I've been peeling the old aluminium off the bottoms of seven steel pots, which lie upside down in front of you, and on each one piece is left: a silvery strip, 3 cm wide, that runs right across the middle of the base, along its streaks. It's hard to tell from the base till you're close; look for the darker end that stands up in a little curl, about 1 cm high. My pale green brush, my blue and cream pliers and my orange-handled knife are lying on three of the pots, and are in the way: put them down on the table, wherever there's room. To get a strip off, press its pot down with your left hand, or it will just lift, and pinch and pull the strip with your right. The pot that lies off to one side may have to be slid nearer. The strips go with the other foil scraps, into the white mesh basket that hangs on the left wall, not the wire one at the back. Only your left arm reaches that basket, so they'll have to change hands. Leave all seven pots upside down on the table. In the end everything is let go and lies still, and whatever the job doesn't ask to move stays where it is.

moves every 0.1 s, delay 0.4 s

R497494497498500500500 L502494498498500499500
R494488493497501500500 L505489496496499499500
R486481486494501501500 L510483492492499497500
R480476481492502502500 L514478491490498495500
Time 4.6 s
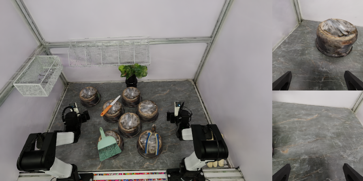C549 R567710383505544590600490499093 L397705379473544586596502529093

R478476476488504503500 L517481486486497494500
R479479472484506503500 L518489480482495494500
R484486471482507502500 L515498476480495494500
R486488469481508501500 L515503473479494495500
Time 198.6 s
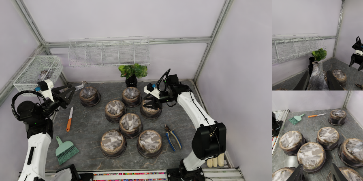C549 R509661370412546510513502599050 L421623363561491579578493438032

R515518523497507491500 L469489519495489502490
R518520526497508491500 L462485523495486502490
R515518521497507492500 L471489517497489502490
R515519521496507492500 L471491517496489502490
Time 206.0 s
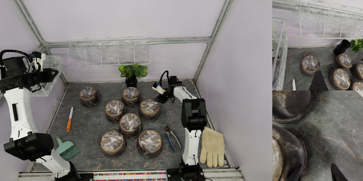C549 R537708412455582537562499578050 L395628392530552580595475481000

R487502484495499502500 L534519503495507492500
R489502485495499502500 L532518503495506493500
R494497491497500501500 L532520504495506492500
R500492496498501500500 L532524506494507492500
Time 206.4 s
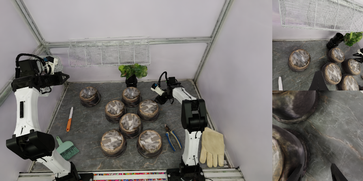C549 R535708410455581537562499578050 L404637394539557572591466477000

R502489500499501499500 L529526507493506492500
R502475500 L531528509492507492500
R502462500 L532531509492507491500
R502459499 L530530508492506492500
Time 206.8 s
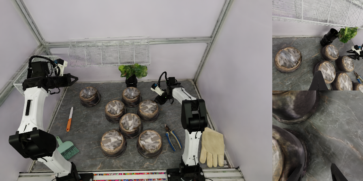C549 R535708410455581537562499578050 L414644395548558566587460472000

R497464495500504499500 L531531508491507491500
R491469491501506499500 L532529509492507491500
R489474490501507499500 L530528507492507492500
R479481489503511499500 L532530506491507492500
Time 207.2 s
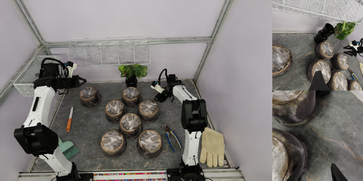C549 R535700412455581537563499578050 L424652398556559558582452469000

R474490488504514499500 L533530507491507491500
R474496490504516499500 L531528506491507492500
R473494497507517499500 L531531506491507491500
R474491503510520499500 L532531506490507491500
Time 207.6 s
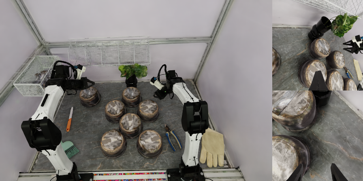C549 R531692410457580541565496576050 L433661402564558550576445467000

R478490505511520499500 L530527506491507492500
R475488507511520500500 L532528506491507492500
R474488511511520501500 L533525507492508491500
R476488512511519501500 L530519507494507491500
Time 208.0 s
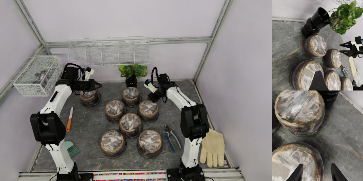C549 R522694405462581545571494570050 L442669404571557542571438466000

R473492514510519501500 L532518508494507491500
R471497517510519500500 L533519508493508491500
R472500519509518500500 L531518508493508492500
R469502522509518500500 L533520507492508491500
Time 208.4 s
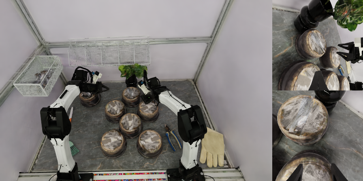C549 R510692404470577556580488559050 L452681407578555530563429467000

R470502522508518501500 L532520505491507491500
R472499522509518501500 L531518504491507492500
R483498517507515501500 L522511502493505494500
R495498512506512501500 L519506501494505494500
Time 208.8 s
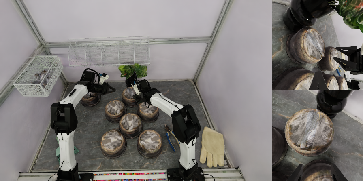C549 R499693405478574563586484549050 L462689411583551521555424467000

R503498510504509500500 L517503500494504495500
R504498509504507500500 L517504501494504495500
R503499508503506500500 L517507498492504496500
R502500507503505500500 L515509496491504497500
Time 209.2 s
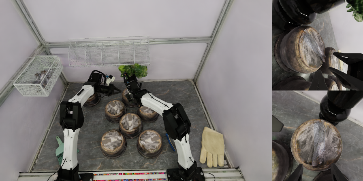C549 R491693408484571568590482540050 L470694413587547514549419468000

R501500507503504500500 L512509495492503497500
R500500505502503500500 L510508495492503497500
R499499503 L509507495492503497500
R498498501 L510507496493503497500
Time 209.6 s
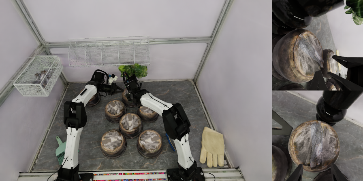C549 R492693409487570570591481536050 L474695416589544511545417466000

R498498500 L509507494492502498500
R498499499 L506506493493502499500
R498500499 L504504493494502499500
L503503494494501499500
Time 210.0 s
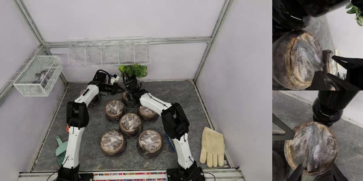C549 R493693411489569572592480533050 L476696417590543509543416467000

L502504493494501499500
L502504493494501499500
L502504494495501499500
L502504495496501500500
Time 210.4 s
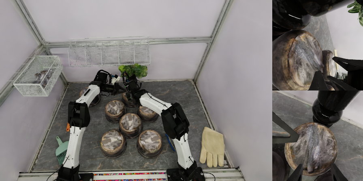C549 R492693411489569572592480533050 L478696417590542508543415468000

L501504497
L501503499
hold
L500497501
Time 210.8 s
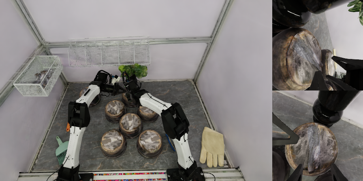C549 R492693411489569572592480533050 L478697415591542505542414471000

L500496501
L500497501
L499497501
L499497501
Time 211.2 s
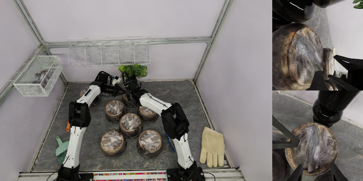C549 R492693411489569572592480533050 L478698415590542504542413473000

L500497501
L500497501
L500497501
L500497501
L500497501
L499497501
L499497501
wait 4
R500509499 L505502499500500500504
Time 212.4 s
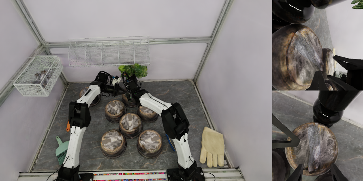C549 R492693411489569572592480533050 L478698415591542504542413472000

R499519499500499501500 L511504498
R499523499 L510507498
R500525498 L508512497
R500520499 L504514498
R501515499 L500513499
R502514499 L499516500498497501500
R502516498499500499500 L499522499496497502500
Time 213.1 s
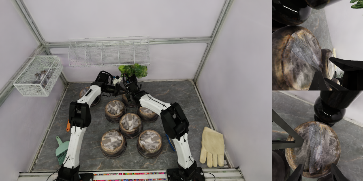C549 R491697411488569572592481534050 L481699414591542504541414470000

R503516497498500498500 L497528498494496504500
R504518495496500497500 L496532497492496507500
R505520494496500497500 L495540496490495509500
R506521493495500496500 L494548494488494511500
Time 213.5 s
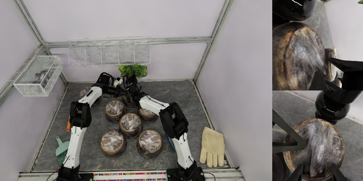C549 R491699411487568572592482534050 L481702414591541504541413471000

R505521493495500496500 L494547494488495511500
R505521493495500496500 L494547494488495511500
R506521493495500496494 L494547494488495511500
R506521493495500496494 L494547494488495511500
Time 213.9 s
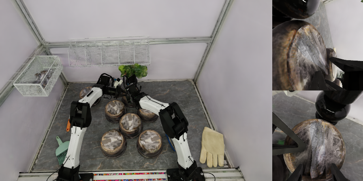C549 R491699411487568572592482534050 L481703414591540503540413471000

R506521493495500496487 L494547494488495511500
R508520494495501496487 L494546494488495511500
R509520494495501496487 L494547494488495511500
R508519493495501496487 L494547494488495511500
R507518492494500496487 L494546494488495511500
R506518492494499497487 L494547493488495511500
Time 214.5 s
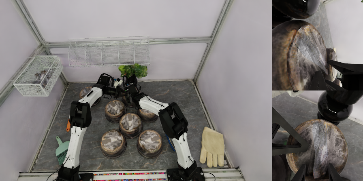C549 R490699411486567573592482534035 L481703414591541503540413471000

R505518492494499497487 L494546494488495511500
R505518492494499497494 L494546494488495511500
R505517492494499497494 L494546494488495511500
R502505496497499499494 L494546494488495511500
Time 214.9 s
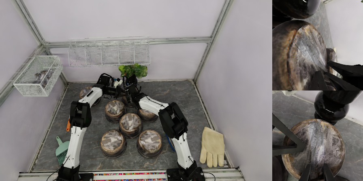C549 R491699411488567574593481532024 L481703414591541503540413471000

R500492500501500501504 L494546494488495511500
R498481504504500503500 L494546494488495511500
R496472507506500505500 L494546494488495511500
R496471507506500505500 L494546494488495511500
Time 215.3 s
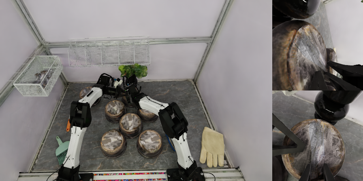C549 R491699411488567574593481532024 L481703414591541503540413471000

R496464508508500506500 L494546494488495511500
R495457509509500507500 L494546494488495511500
R495454510509500507500 L494546494488495511500
R496453508508500506500 L494546494488495511500
R497452506506500505500 L494546494488495511500
R498456504505500504500 L494546494488495511500
R499459503504500503500 L494547494488495511500
R499462502503500503500 L493546495489495511500
R500464501502500502500 L493546495489494511500
R500467500502500501500 L492546496489494511500
R500468500502500501500 L492546496489494511500
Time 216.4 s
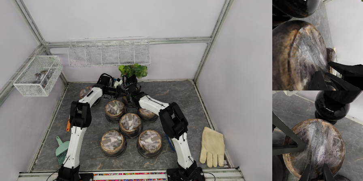C549 R491699411488569572592480534024 L481703414591541503540413472000

R499468501503500502500 L491546496489494511500
R499469501504500502500 L491546497489494511500
R499469501504499502500 L490546497489494511500
R499469501505499502500 L490546497489494511500
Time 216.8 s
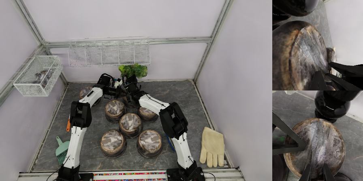C549 R492699410489571569592481534023 L482703413592540502539412472000

R499468502505499502500 L490546497489494511500
R499469502505499502500 L490546497490494511500
R499470502505499502500 L490546497490494511500
R498472503505500503500 L490546497490494511500
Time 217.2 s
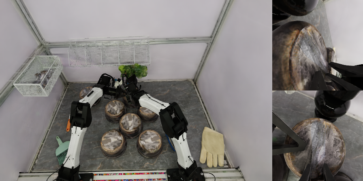C549 R492698410490572569592481534023 L482703413592540502539412472000

R498474503506500503500 L490546498490494511500
R498475503506500503500 L490546498490494512500
R498477504506500503500 L490546498490493512500
R498480504505500502500 L490546499491493512500
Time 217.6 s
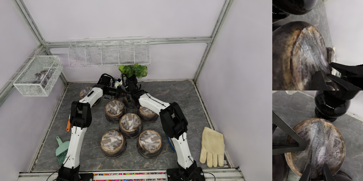C549 R492698409490573568592481535023 L482703413592540502539412472000

R497483505505500502500 L489547501491493513500
R497485505505500503500 L489547501491493513500
R497486505505501503500 L489548502492492513500
R497488505504501503500 L489548502492492513500
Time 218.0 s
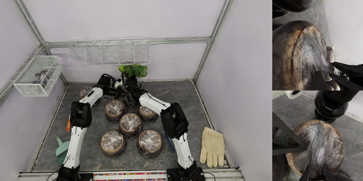C549 R492695409490573568592480535023 L483702412592539500537411473000

R497490505504501503500 L488549502492492514500
R497491505504501503500 L488549503492492514500
R496491505504501503500 L488549503492492514500
R497492505503501503500 L488549503492492514500
